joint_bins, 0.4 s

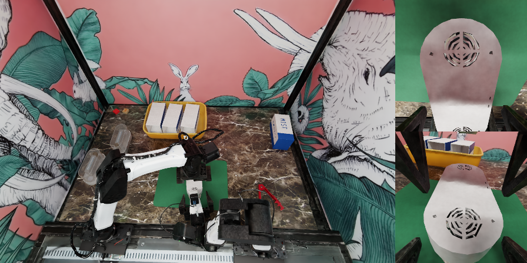R joints 88 106 25 31 72 46, 165 -40 51, 95 17 -25, 19 -98 6, 95. L joints -57 117 98 -69 -1 -66, 218 -33 103, 2 -3 -100, 15 -99 4, 94. Camera -106 -73 878, 60 5 -80, 8 -100 0

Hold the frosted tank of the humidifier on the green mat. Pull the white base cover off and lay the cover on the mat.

124 156 122 192 129 99 255 128 131 125 131 128 127 254
